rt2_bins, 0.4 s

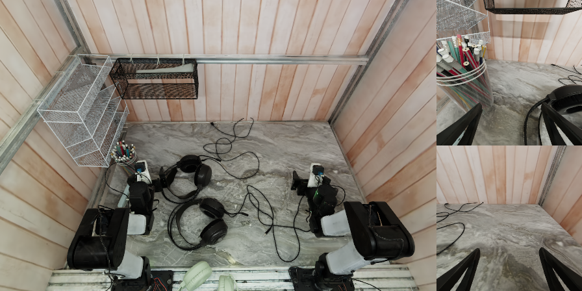R 364 -318 98, 97 -7 -21, -6 -100 3, 94. L 377 323 108, 97 11 -21, 12 -99 5, 94. Camera -108 55 889, 62 -1 -79, -1 -100 0

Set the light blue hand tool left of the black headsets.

0 128 128 128 128 128 128 0 110 146 121 129 158 118 112
